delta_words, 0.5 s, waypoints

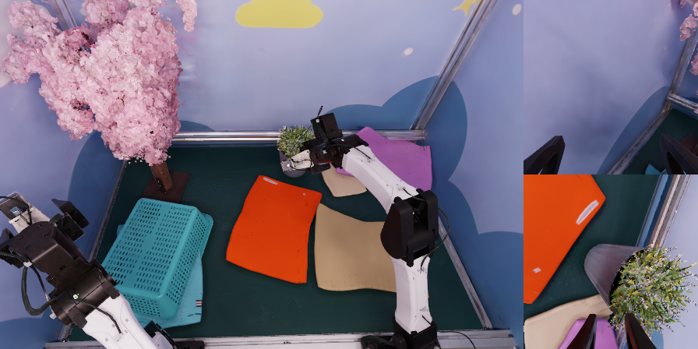R 155 710 658, -26 78 57, -31 -62 72, 29. L -451 523 311, -75 12 65, 66 0 75, 91. Camera 885, 1 77 64, 100 -2 0

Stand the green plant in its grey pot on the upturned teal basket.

R right 19 down 5 away 18 tipnear 2 cw 3 tipright 1 open 1 L right 0 tipaway 0 open 1
